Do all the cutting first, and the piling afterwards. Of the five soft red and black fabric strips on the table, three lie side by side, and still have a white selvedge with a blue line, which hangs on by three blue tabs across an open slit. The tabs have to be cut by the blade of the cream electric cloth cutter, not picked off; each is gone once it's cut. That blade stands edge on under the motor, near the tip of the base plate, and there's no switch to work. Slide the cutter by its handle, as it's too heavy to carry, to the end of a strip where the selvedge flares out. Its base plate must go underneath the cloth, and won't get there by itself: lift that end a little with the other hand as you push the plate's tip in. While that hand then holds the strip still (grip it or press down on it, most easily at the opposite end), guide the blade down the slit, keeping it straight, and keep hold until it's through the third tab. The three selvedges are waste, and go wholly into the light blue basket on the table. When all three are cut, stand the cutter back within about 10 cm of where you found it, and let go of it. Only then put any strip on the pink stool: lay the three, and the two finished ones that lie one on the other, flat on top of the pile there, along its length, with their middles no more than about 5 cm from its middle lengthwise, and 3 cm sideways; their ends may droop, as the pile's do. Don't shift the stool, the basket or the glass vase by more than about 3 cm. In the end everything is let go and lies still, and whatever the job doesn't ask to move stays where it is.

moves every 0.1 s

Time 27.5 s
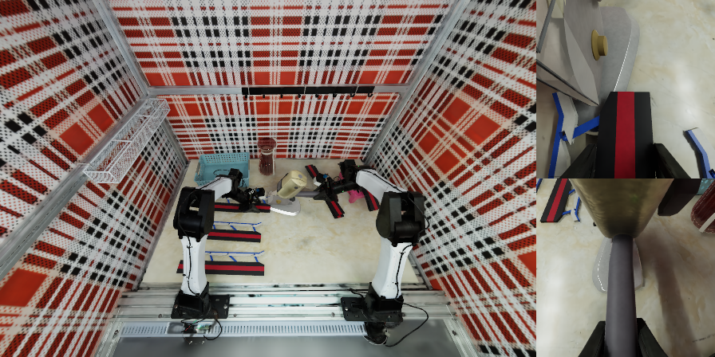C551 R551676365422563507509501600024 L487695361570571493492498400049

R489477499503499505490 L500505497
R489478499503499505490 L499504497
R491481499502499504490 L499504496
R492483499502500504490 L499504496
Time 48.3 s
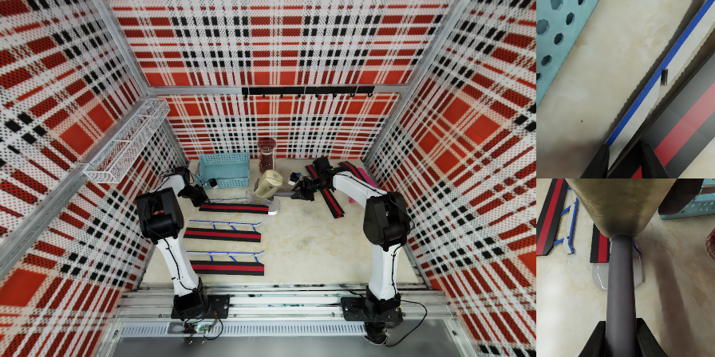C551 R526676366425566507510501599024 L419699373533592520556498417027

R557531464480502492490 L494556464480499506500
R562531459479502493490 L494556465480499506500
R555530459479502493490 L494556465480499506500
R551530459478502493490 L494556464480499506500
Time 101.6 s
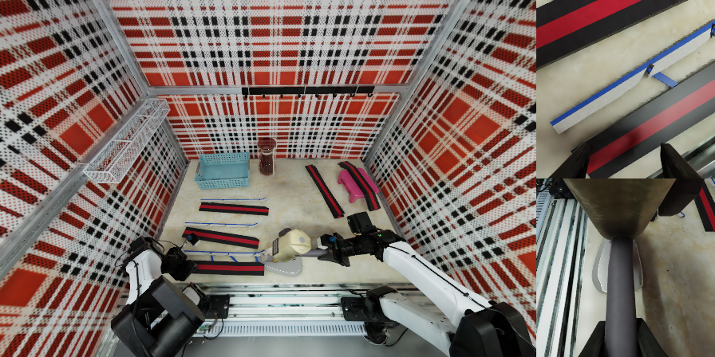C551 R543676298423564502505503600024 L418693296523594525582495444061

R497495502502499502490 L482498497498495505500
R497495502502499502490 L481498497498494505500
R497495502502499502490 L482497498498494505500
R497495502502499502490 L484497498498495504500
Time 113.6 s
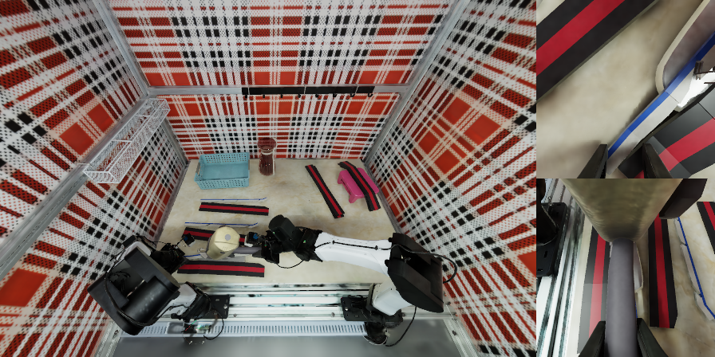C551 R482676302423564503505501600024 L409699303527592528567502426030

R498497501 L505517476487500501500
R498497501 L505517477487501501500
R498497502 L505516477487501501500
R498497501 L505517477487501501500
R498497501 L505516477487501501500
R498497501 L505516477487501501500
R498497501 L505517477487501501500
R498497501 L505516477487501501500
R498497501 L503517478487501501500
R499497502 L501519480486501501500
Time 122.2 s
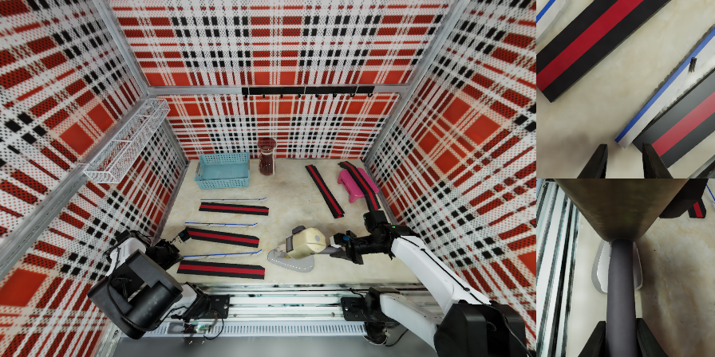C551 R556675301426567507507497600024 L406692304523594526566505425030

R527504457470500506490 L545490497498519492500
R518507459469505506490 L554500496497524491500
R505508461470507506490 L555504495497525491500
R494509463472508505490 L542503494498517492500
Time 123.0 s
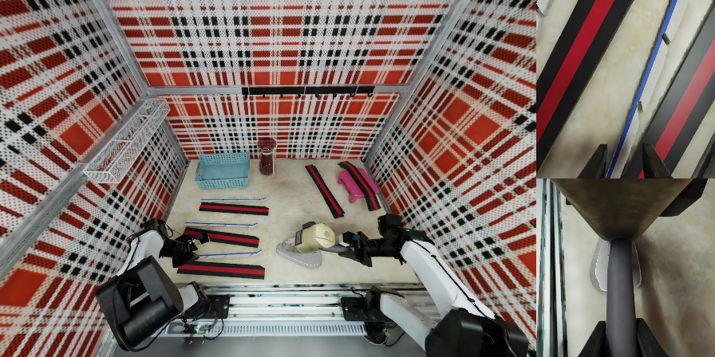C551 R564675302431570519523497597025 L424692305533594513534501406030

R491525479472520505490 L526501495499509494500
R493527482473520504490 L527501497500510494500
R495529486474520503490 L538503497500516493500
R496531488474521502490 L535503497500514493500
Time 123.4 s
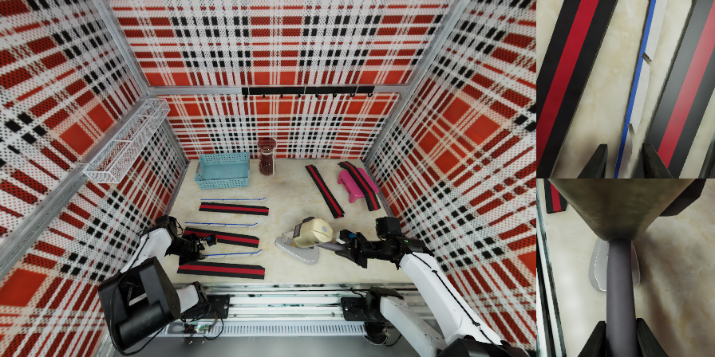C551 R562675303433569528536498593025 L431693305535593508521500402030

R498534490475522501490 L524501496499508494500
R500536493476522499490 L527501497500509493500
R503538497477523497490 L537503498499516493500
R506541501477523495490 L535503496499514493500
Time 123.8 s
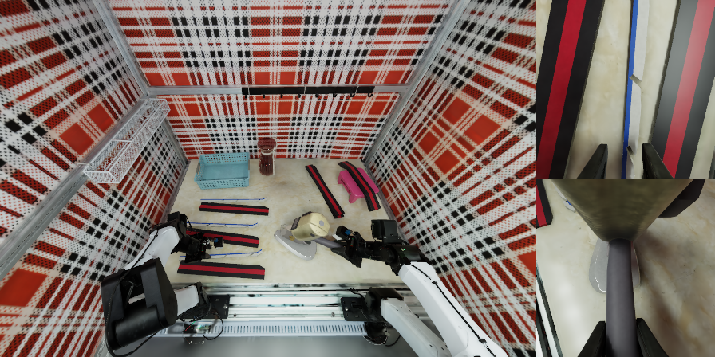C551 R559675306435568535547500588025 L437694306535593504507501400030

R509543504479524493490 L524502495498507493500
R511545508480525492490 L514501494498501493500
R514547512481526489490 L512500493497500493500
R517549516482527488490 L512500493497500493500
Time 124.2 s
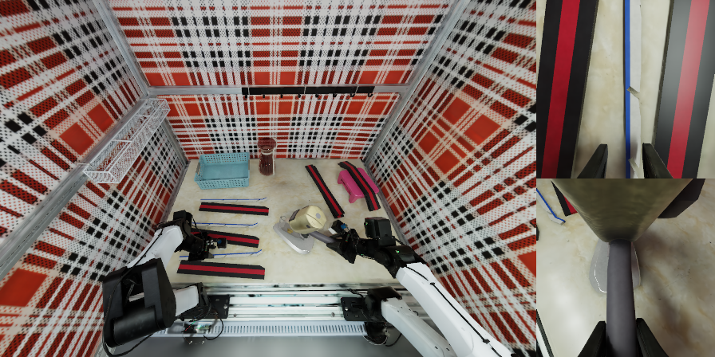C551 R556675311438568540557503582025 L439694306536593503503502400030

R520551519483528486490 L512500492497500493500
R522551529486530485490 L511500492497500494500
R524550537488533484490 L509500493497500495500
R526548539489533483490 L506499495498500497500
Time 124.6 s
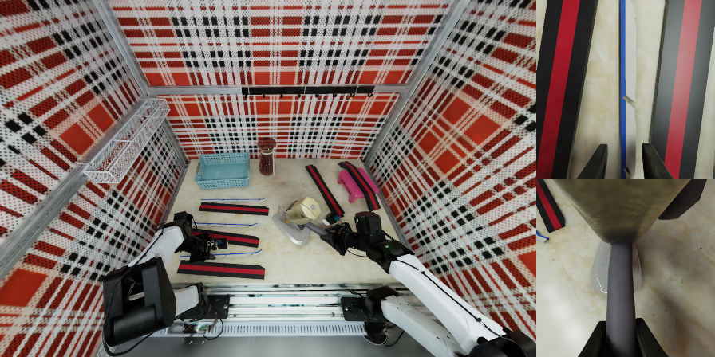C551 R552675318441566545563504577024 L441694305540592502503500400030

R530545544490535482490 L503499497
R500500500500500500490 L500500500
R500500500500500500490 L500500500
R507500488
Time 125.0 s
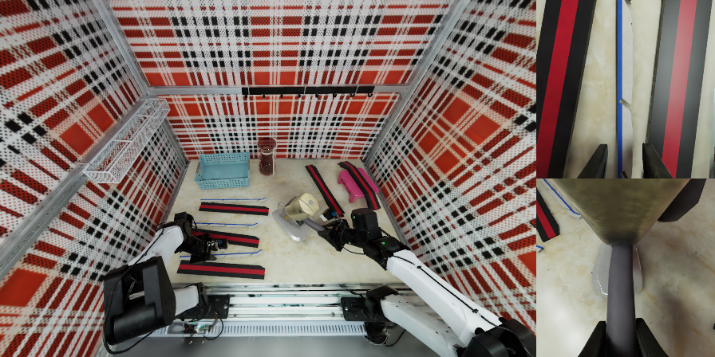C551 R550673320442566548566504575024 L442694304541591500503499400030

R506504488
R503513493497498498490
R501517496496498498490
R501518497496498498490
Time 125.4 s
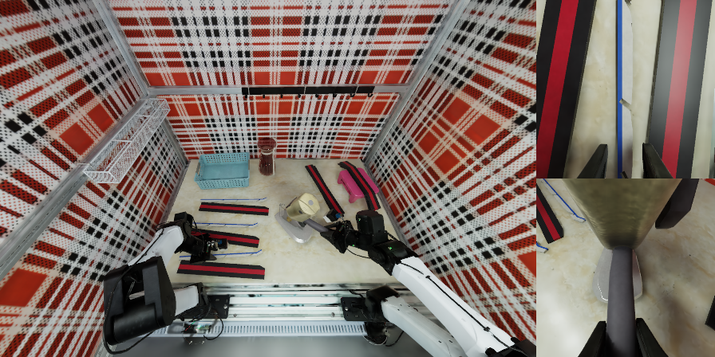C551 R551670319441564549566502575024 L442694304541591500503499400030

R501518497496498498490
R501517497496499498490
R500517496496499498490
R501516497496499498490
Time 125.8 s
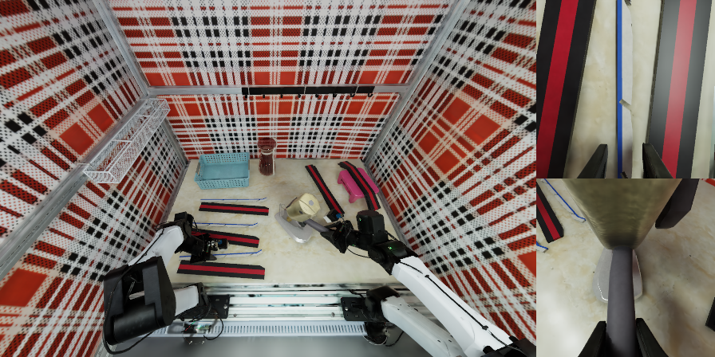C551 R552671319441564549565502576024 L442694304541591500503499400030

R501515497496500498490
R501514497495500498490
R502513496495501498490
R502510495496501498490
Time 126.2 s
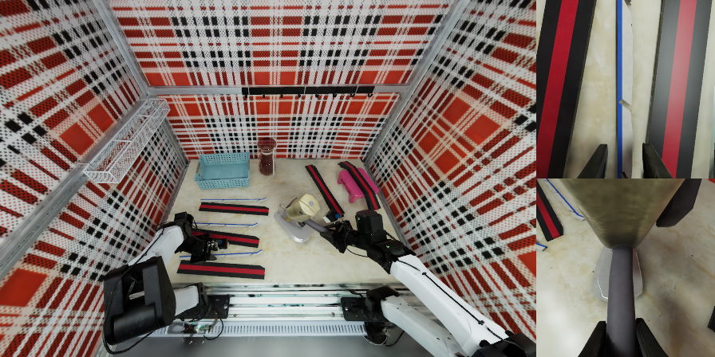C551 R551672320440564548564502576024 L442694304541591500503499400030

R502509495496501498490
R502509495496501498490
R502508496496501498490
R502507496496501498490
R501504498497502498490
R500497501499503499490
R499494503500503500490
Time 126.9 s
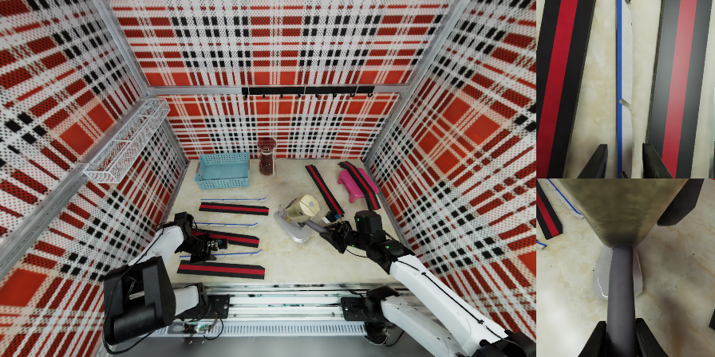C551 R551673319441565548564502576024 L442694304541591500503499400030

R500493504
R500493504
R501493504
R501493504
R500493504
R500493504
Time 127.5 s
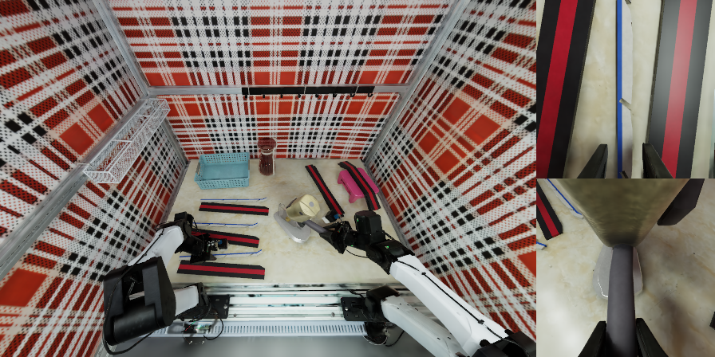C551 R551673319441565548565503576024 L442694304541591500503499400030

R501493504
R501493504
R501493504
R505496519505508500490 L500502502
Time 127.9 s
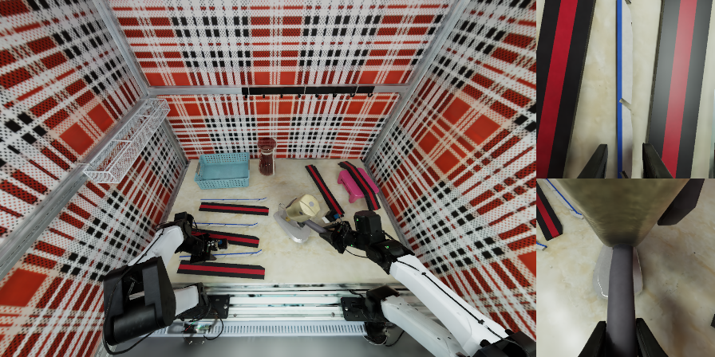C551 R551673319441565548565504576024 L442694304541591500503499400030

R510498533509513501490 L501505504501500499500
R511499536510514500490 L501506504
R514495547513519500490 L501513503
R517489556516524499490 L501520501
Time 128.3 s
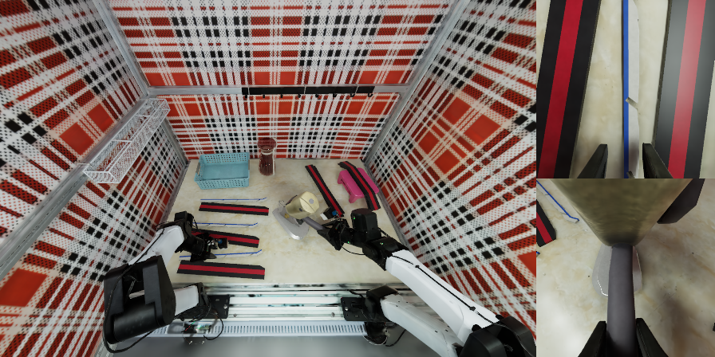C551 R550674323442564550568505573024 L441695306540591502503501400030

R518487554517524499490 L502521498
R523482561518528498490 L502515497
R527478566517533498490 L502509498
R528477562517531497490 L502506498
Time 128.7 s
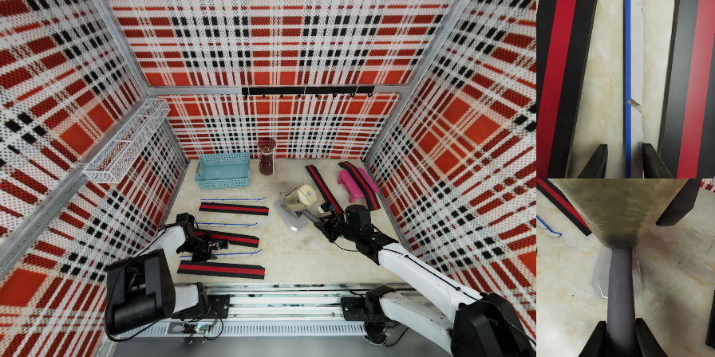C551 R548674332447562558575503566024 L441698307540591503503501400030

R533475566516535496490 L503506496
R537473568517538496490 L503506495
R537473559516534496490 L503506494
R537473560516535496490 L503505495
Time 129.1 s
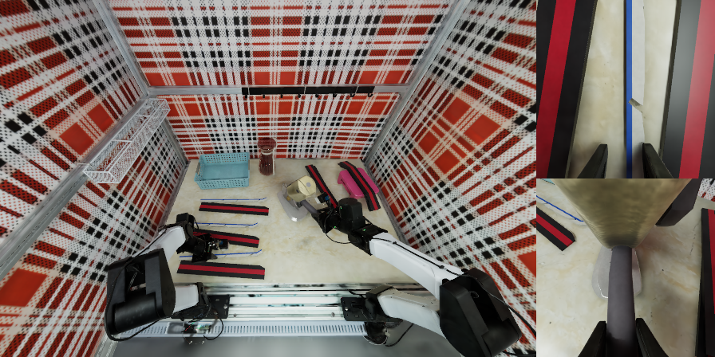C551 R548674342456562565583501556024 L441699307540591503503502400030

R537474559515535496490 L503504495
R535475563515536496490 L503504496
R536475564515537496490 L502504495
R538479553516533497490 L502504495
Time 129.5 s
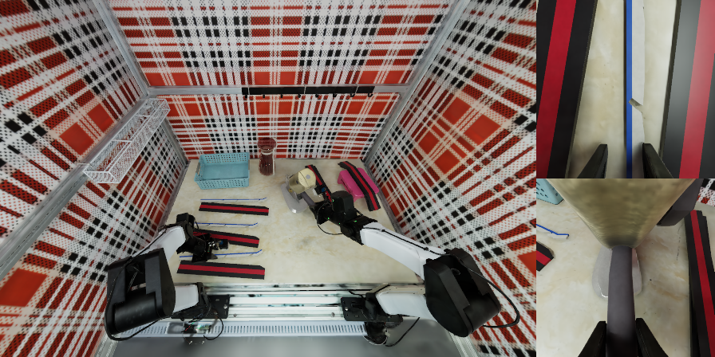C551 R548674352465563570590501544024 L441699307541591503503501400030

R539484541515529496490 L502504495
R539484531515525496490 L502504495
R539484527514523495490 L502504495
R539484526513522495490 L502504495
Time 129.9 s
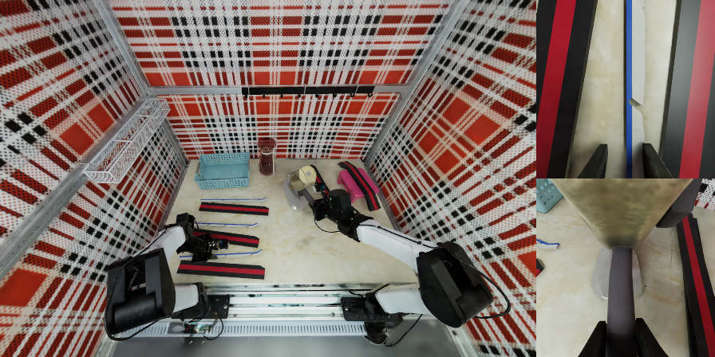C551 R548674355468561572592501540024 L441699307541591503503501400030

R539484525513522495490 L502504495
R533488520511517496490 L502504495
R526493515509513496490 L502504495
R522496511507510497490 L502504495
R518499508506507498490 L502504495
R515501506505505498490 L502504495
R515501506505505498490 L502504495
R514502504505504498490 L502504495
R512504503504503498490 L502504495
R510505501503502499490 L502504495
R508507499503500499490 L502504495
R506508498502499499490 L502504495
R505509497502498499490 L502504495
R505509497 L502504495
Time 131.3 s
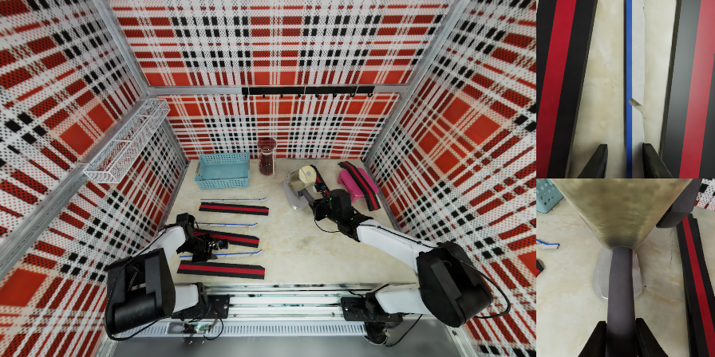C551 R548674355468561572592501540024 L441699307541591503503501400030

R505509497 L502504495
R505509497 L502504495
R506509497 L502504495
R505509497 L502504495
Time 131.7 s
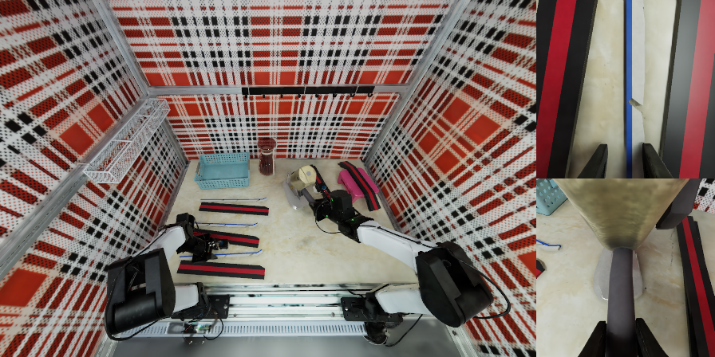C551 R548674355466559573591501542024 L441699307541591503503501400030

R505508497 L502504495
R505509497 L502504495
R505508497498501498490 L502504495
R505508497498501498490 L502504495
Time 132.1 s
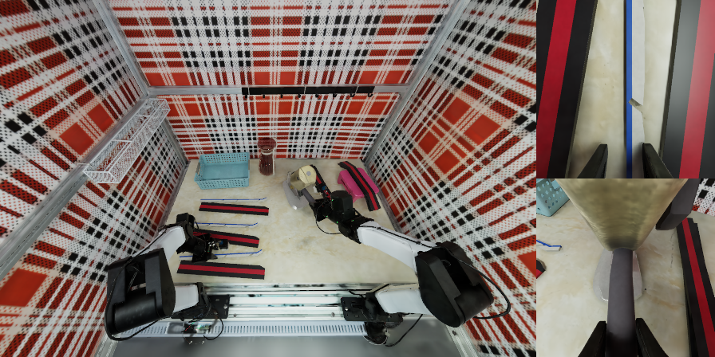C551 R548674355465558574591501542024 L441699307541591503503501400030

R505508497498501498490 L502504495
R504508496498501498490 L502503493
R504508496498501498490 L502502491
R504508496497501498490 L503503490
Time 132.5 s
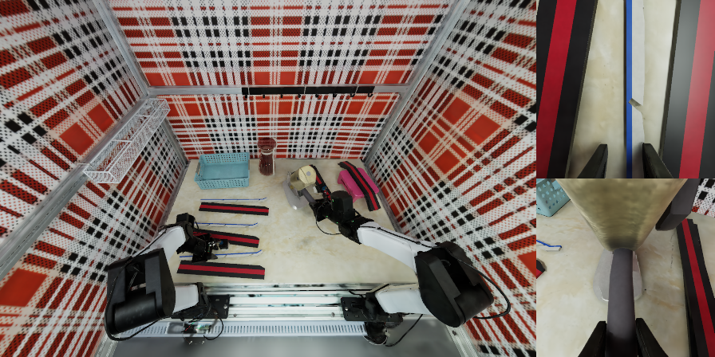C551 R548675355465558574591500542024 L442699307541591503503502400030

R505508497497501498490 L503503489
R504508497497501498490 L502504489
R504507496497501498490 L501504490
R503507496497501498490 L501504490
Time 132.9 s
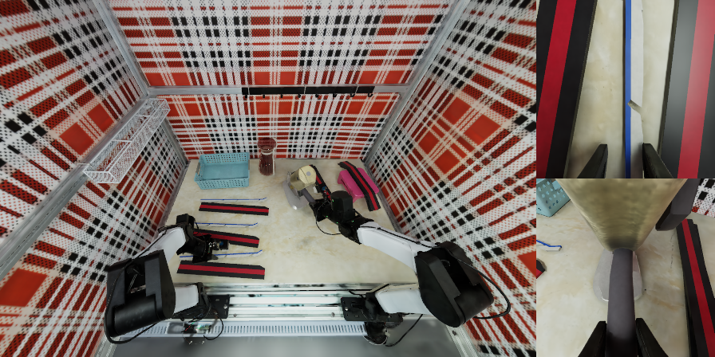C551 R548675355465558574591500542024 L442699306542591504504502400030

R503507496497501498490 L501504490
R503507496497501498490 L501504490
R504507497497501498490 L501504490
R504507497497501498490 L501504490
R504507497497501498490 L501504490
R503507496497501498490 L501504490
R503507497497501498490 L501504490
R503507497497501498490 L501504491
R504507497497501498490 L501504490
R503506497497501498490 L500504490
R502506496497501498490 L500504491
R502506496 L501504491
R503506497 L501504491
R504506497 L500504491
R503506497 L500504491
R502506497 L500504491
R503506497 L501504491
R503506497 L501504491
R503506497 L500504491
R503506497 L500504491497500500508
R503506497 L500504491497500500508
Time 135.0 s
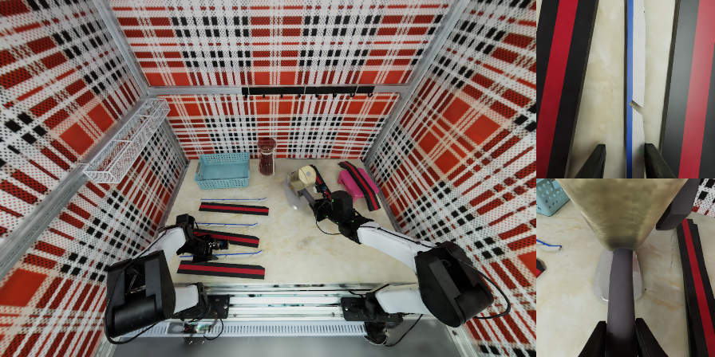C551 R548675355465558574591500542024 L442699307542591504504503400035

R503505498 L500504490497501500505
R503505497 L500504489496501501500
R503506497 L500504489496501501500
R502506497 L500504489496501501500
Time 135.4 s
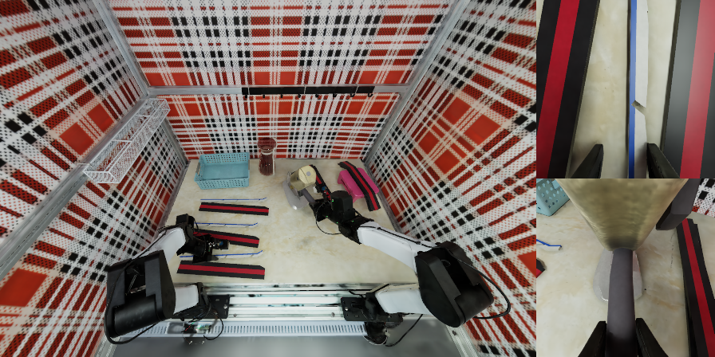C551 R548675355465558574591500542024 L442699307542590505504503400037

R502505497 L500504490496501501500
R503506497 L500504491496501501500
R504506498 L499501496
R503505498 L498499501
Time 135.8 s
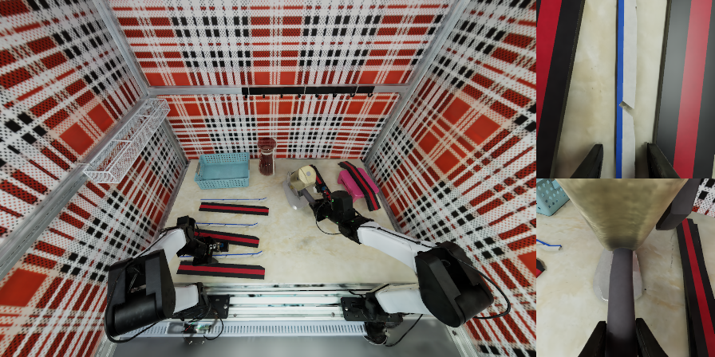C551 R548675355465558574591500542024 L442700304542591501504500400038

R503506497 L498499501
R502506497 L499498501
R503506497 L499498501
R503506497 L499498501
R503506497 L499498501
R503506497 L499498502
R503506497 L499498502
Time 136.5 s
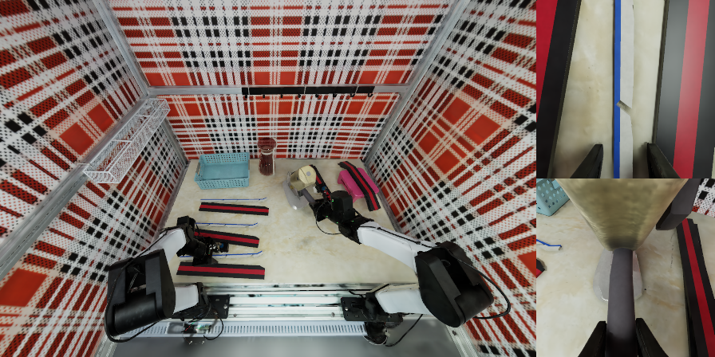C551 R548675355465558574591500542024 L442700304542591500503499400038

R503506497 L499499503
R503506497 L500499503
R503505497 L500499503
R503506497 L500499502
R503506497 L500500502
R503506497
R503506497
R502506497
R503506497
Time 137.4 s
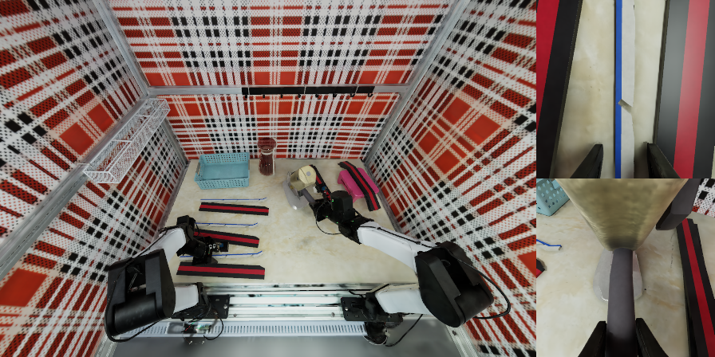C551 R548675355465558574591500542024 L442700304541591500503499400038

R503506497498501499540 L500500502501499500462
R503505498498501499540 L500500501501499500462
R502504498499500500540 L500500501501499500484
R498498502502499502515 L500500501501500500486
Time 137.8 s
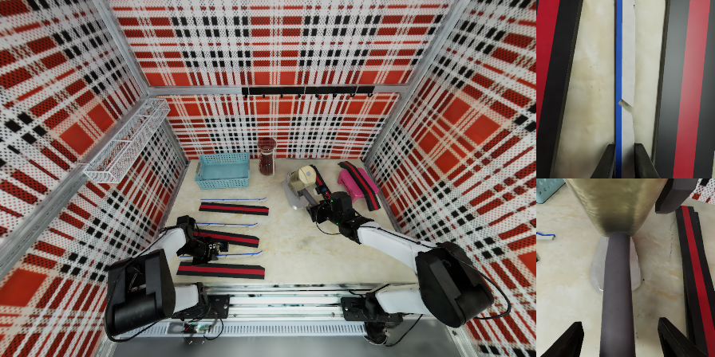C551 R550677353468563571591499541070 L442700304541591500503499400015

R496495504503499503510 L500500501501500500486
R495494504504499503500 L500500501501500500486
R495494504504499503500
R496495503503499502500
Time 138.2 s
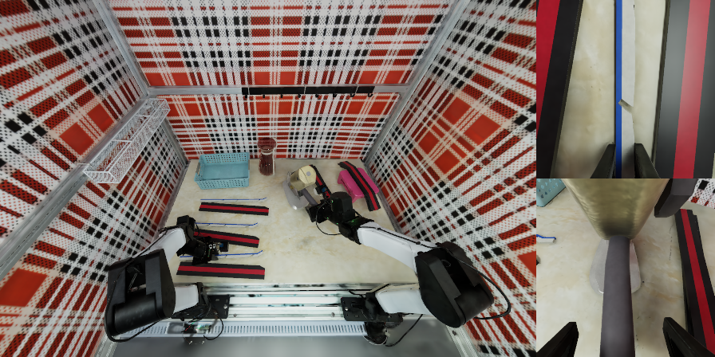C551 R549677354468561573591499541076 L442700304541591501503499400015

R498497502
R498498501
hold
L501485498
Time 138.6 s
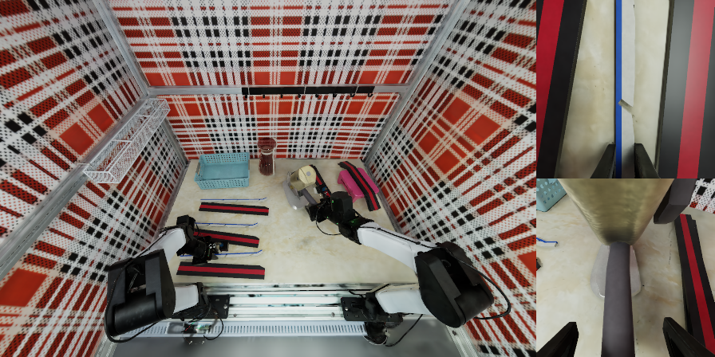C551 R549676354467559573591499541076 L442700305541591502503501400015

L501470498
R503495494 L501457497
R506488487 L501451496497500499490
R509482481 L503452490494500498490
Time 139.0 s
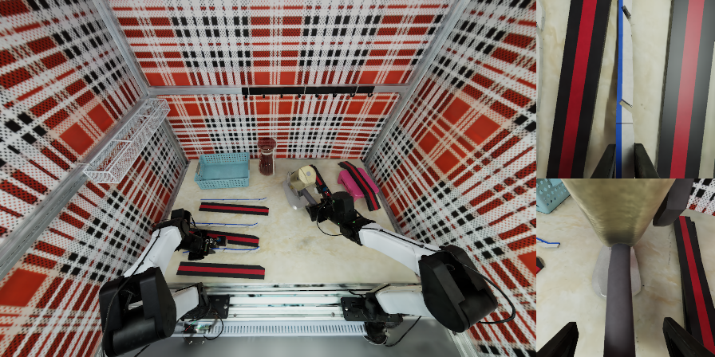C551 R549673353466558574591499542076 L441688308540592507503506400015

R508487483 L505466486493500497490
R512492482496500499500 L505465486493500497490
R516499481494501498500 L505462487493500497490
R521497478494502497500 L504453490495500498490
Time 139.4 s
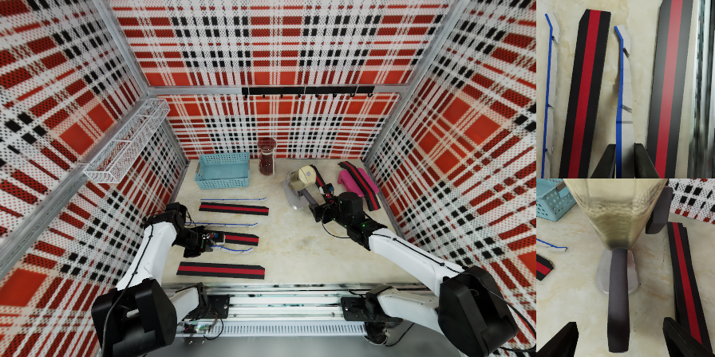C551 R552667349466556575591500541076 L441676307540591505503504400015

R517498482495501498500 L504462491496500498490
R524507489494503497500 L505463488495500498490
R533518495493504497500 L505461486493500497490
R541524498492506496500 L504454489494500498490
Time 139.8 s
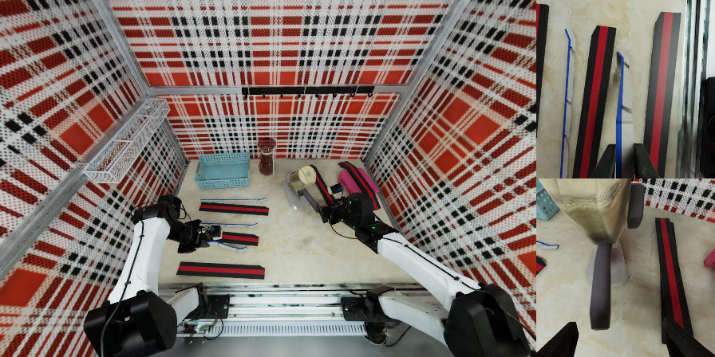C551 R561666347470558576593500536076 L441664307540592506503505400015

R530519497494504497500 L504464490495500498490
R527517499495503497500 L505467495494498495490
R529519501495503498500 L505468502493496493490
R538523504494504498500 L505461512496495491490
